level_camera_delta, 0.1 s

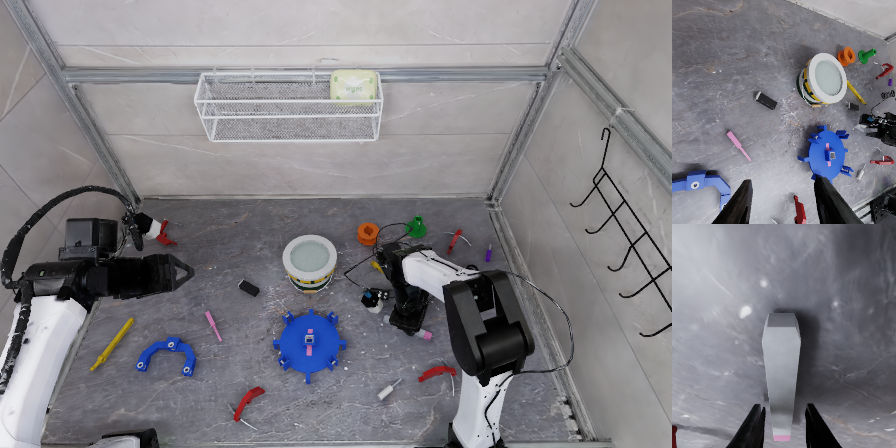R 188 863 416, 22 97 -8, 41 -2 91, 29. L -309 636 414, 41 74 54, 89 -44 -7, 44. Camera 885, 0 76 65, 100 0 0

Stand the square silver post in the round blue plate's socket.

R502509498497500499499 L500500500500500500499
